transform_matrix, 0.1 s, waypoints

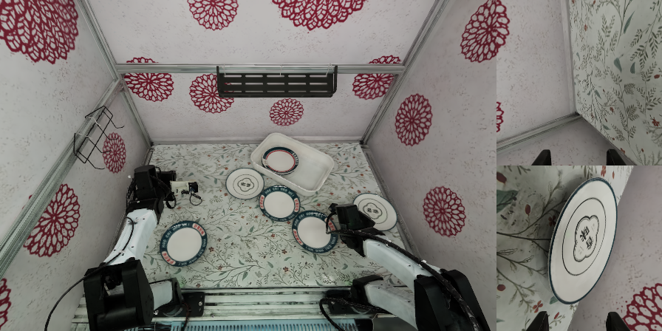R 251 -377 80, 53 -62 -57, 38 -43 82, 37. L 383 335 193, 85 -8 -52, -52 5 -86, 37. Camera -132 63 881, 64 -1 -77, -1 -100 0
right matrix: 0.759 0.376 0.532 0.251 0.651 -0.433 -0.623 -0.377 -0.003 0.819 -0.574 0.080; gripper: 0.037
left matrix: -0.089 -0.516 0.852 0.383 -0.996 0.046 -0.076 0.335 0.000 -0.855 -0.518 0.193; gripper: 0.037

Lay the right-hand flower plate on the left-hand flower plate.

right matrix: 0.774 0.371 0.514 0.246 0.633 -0.426 -0.646 -0.382 -0.021 0.825 -0.564 0.081; gripper: 0.038
left matrix: -0.088 -0.517 0.851 0.383 -0.996 0.049 -0.074 0.336 -0.003 -0.855 -0.519 0.192; gripper: 0.038
